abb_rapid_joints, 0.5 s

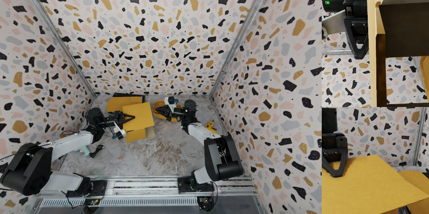R joints 9 89 48 44 -68 2, 345 -93 282, 23 97 1, 97 -23 3, 0. L joints -18 86 41 42 62 91, 308 51 253, 19 -98 -1, -1 1 -100, 2. Camera -62 -91 791, 64 -3 -77, -3 -100 2
T_ROB_R: MoveAbsJ [8.7,88.6,47.7,43.9,-67.9,2.4], vmax, fine, tool0;
T_ROB_R: g_MoveTo 0.0;
T_ROB_L: MoveAbsJ [-17.7,86.3,40.8,42.4,62.0,91.4], vmax, fine, tool0;
T_ROB_L: g_MoveTo 1.5;

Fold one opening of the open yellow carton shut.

T_ROB_R: MoveAbsJ [17.6,89.8,45.1,44.8,-58.6,2.5], vmax, fine, tool0;
T_ROB_L: MoveAbsJ [-18.0,86.2,40.8,42.5,62.0,91.4], vmax, fine, tool0;
T_ROB_L: g_MoveTo 0.0;
